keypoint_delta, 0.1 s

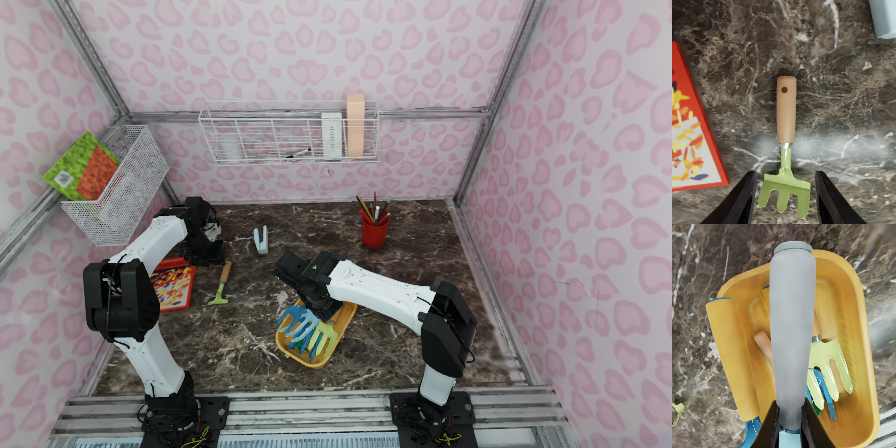R -51 729 363, -3 96 27, 69 21 -70, 17. L -389 767 525, 1 99 14, 100 -1 2, 42. Camera 873, -1 75 66, 100 2 0

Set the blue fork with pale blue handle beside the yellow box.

R499497500511501492488495515 L500500500504500500496500500
